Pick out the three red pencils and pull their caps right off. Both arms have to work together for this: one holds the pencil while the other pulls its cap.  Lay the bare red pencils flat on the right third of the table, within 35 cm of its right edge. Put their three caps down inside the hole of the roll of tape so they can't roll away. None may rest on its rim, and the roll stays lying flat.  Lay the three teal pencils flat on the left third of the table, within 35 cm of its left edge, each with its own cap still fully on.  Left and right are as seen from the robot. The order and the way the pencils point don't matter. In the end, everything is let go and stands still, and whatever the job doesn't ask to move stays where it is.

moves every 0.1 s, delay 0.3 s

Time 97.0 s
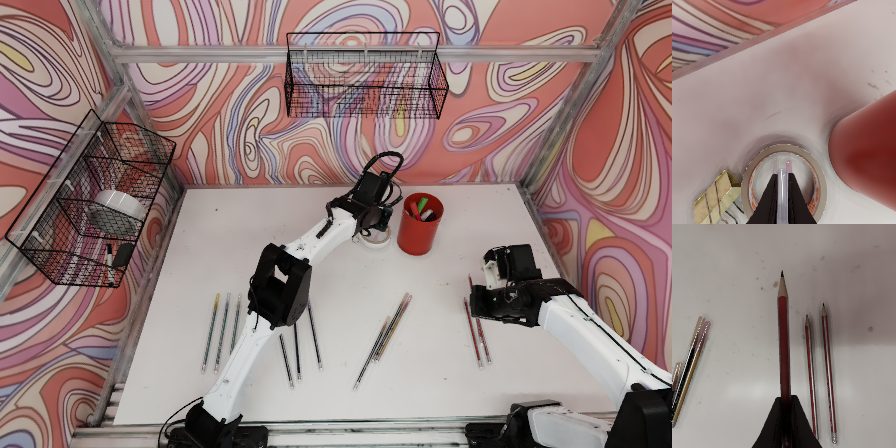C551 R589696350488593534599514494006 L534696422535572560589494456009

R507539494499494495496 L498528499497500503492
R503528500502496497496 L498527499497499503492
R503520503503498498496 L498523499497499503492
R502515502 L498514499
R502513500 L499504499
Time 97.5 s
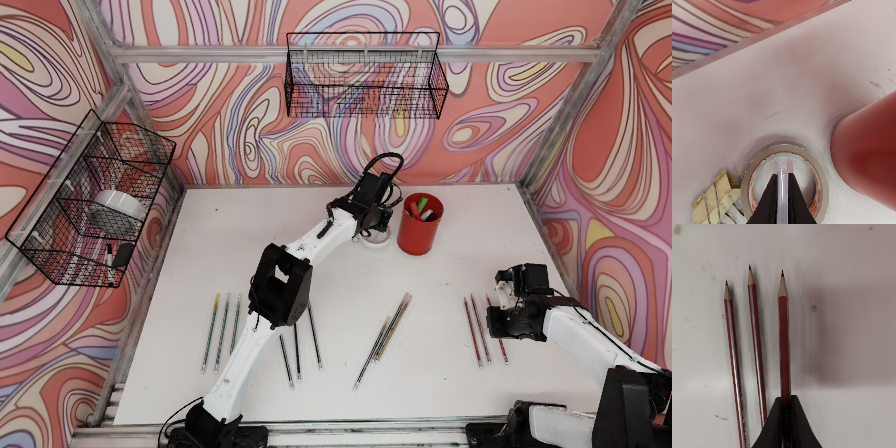C551 R598710344497596528600503500006 L534698422534573559589495455009

R501510497 L500497499
R501507495 L500496499
R501505494498499500514 L500496499
R501505493498499500514 L501495500
R501505492498499500511 L501494500
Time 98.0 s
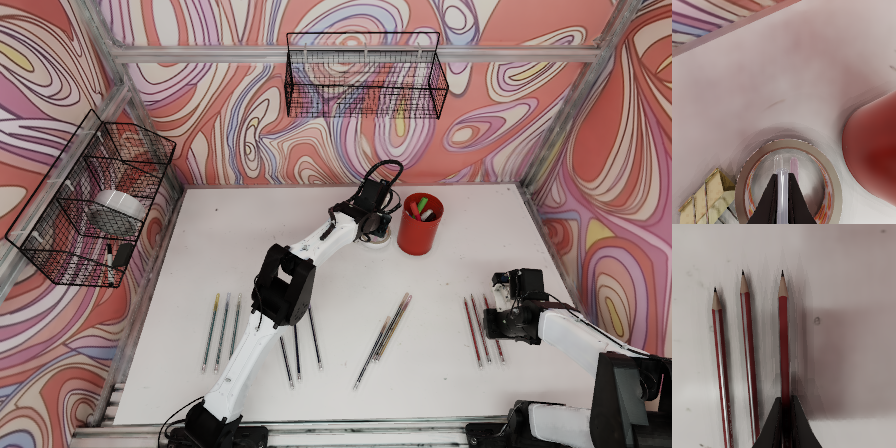C551 R598714346498595531600502501006 L533704422531576558590496456009

R500505492 L501493501
R500505493 L501493501
R500503495 L501493501
R500500498 L501493501
L501493501
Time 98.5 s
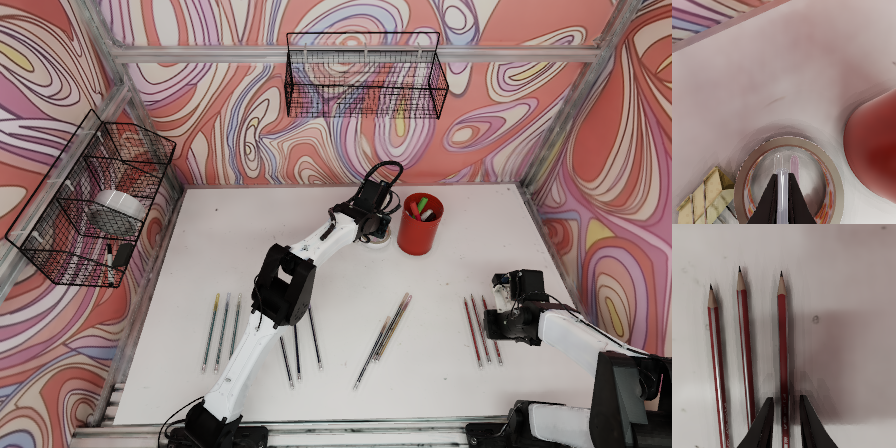C551 R599715346498595530600502501018 L533705422531576557590496456009

L501493501
L501493501
L501493501
L501493501
L501494501
L501494501
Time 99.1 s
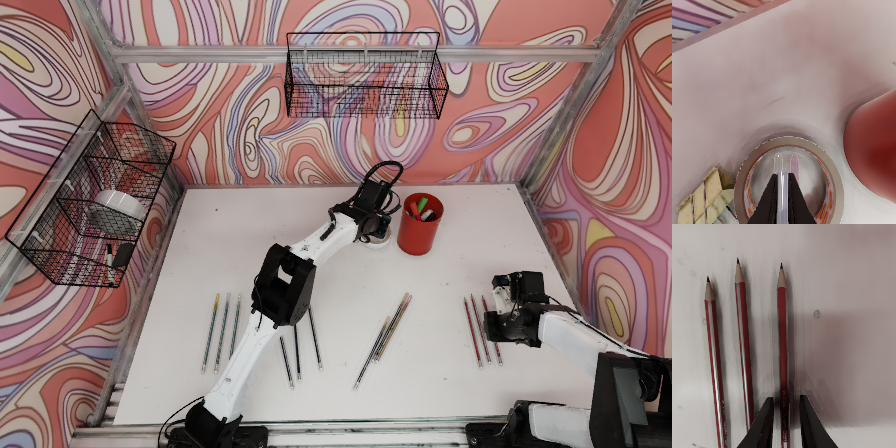C551 R599715345498595530600502502018 L533705422531576557590496456009

L501494501
L501494501
L501494501
L501495500
L500497500
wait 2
L500503499
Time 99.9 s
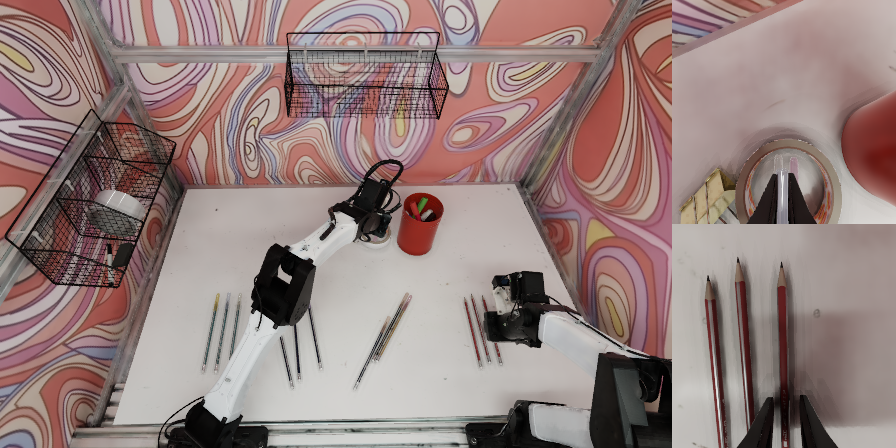C551 R599715345498595530600502502018 L533704422532575558590496456009

L500503499
L499503499
L500503499
L500503499
L500503499
R500493500 L501509500498500501492
R500486500 L502515500
R500473501 L502520500497500501492
R501462504 L502527500496500502492
R501459505 L501532500496500502492
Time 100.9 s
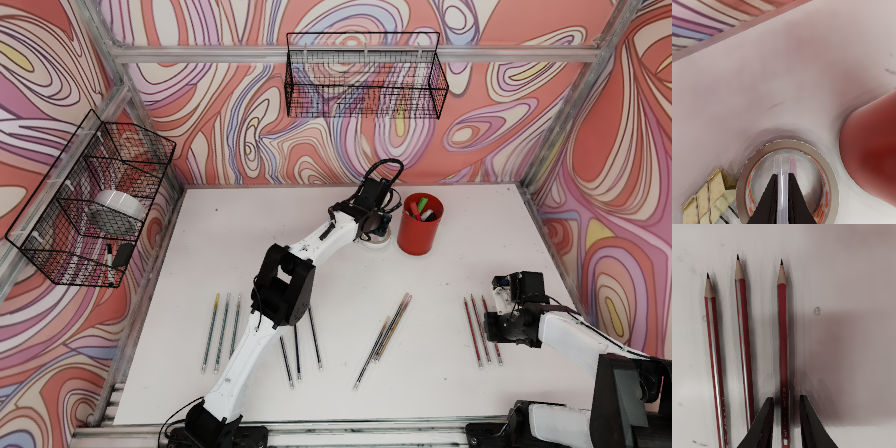C551 R599715344498596529600502502018 L533702422532575558590496456009

R500462501 L500537499496500502492
R500473497497500500500 L499543497495500503492
R500479496496500500500 L499545497495500503492
R500485497497500500532 L499543497495500503492
R500487499499500500532 L498541497495500503492
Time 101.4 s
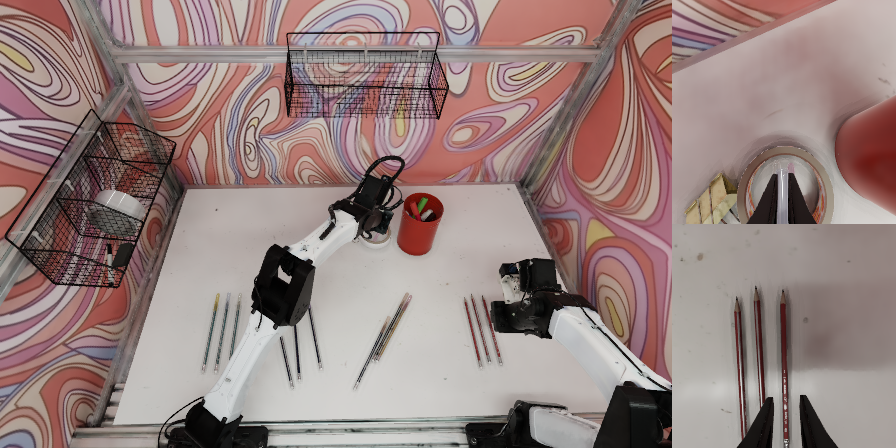C551 R599702346498595532600502502018 L534701423533573559590495456009

R500490501500500500518 L498540496495500503492
R500491503 L498540496494500503492
R500492505 L498539496494500503492
R500492506 L498534496495500503492
R501492507 L498522497497500502514
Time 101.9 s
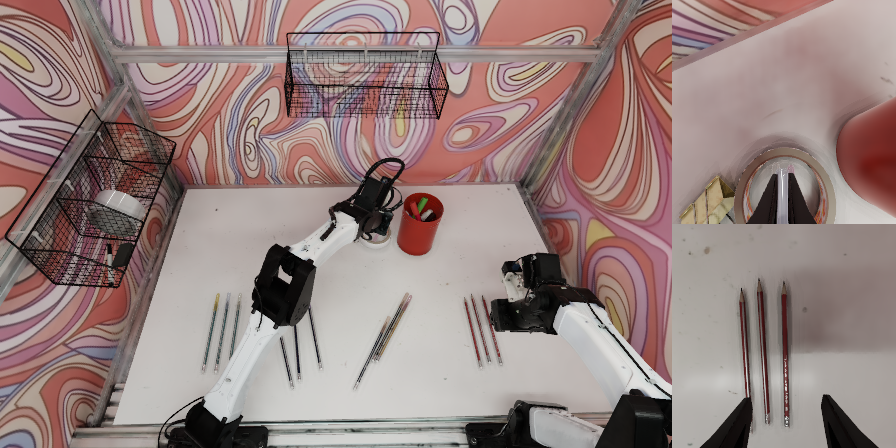C551 R599698344498596528600502502050 L534702423533573560590495456009

R501492507 L500506499499500500510
R501494506 L501486501502500498508
R500497503 L502476502504500497500
L501456502507500496500
L501436501510500494500
